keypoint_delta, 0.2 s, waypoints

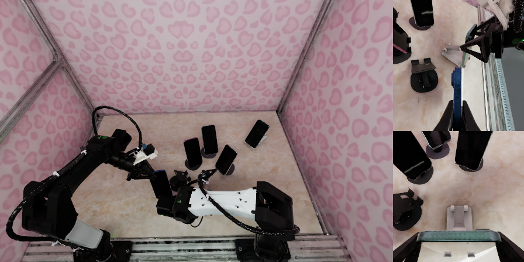R 11 759 300, 27 73 63, 92 1 -40, 90. L -182 696 350, 80 58 -17, 7 -37 -93, 8. Camera 882, -1 77 64, 100 2 0

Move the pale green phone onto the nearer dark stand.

R500500500516500494485500507 L501499499498505508498499494
